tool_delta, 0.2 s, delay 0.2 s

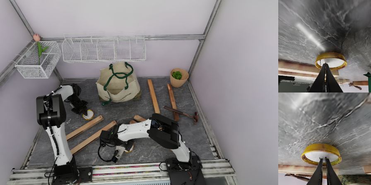R -60 833 274, 16 96 22, -86 3 50, 11. L -370 825 474, 23 96 -16, 51 2 86, 1. Camera 855, 1 77 64, 100 -2 0

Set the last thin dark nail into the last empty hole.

R500502499499501501501 L497499493499501500499
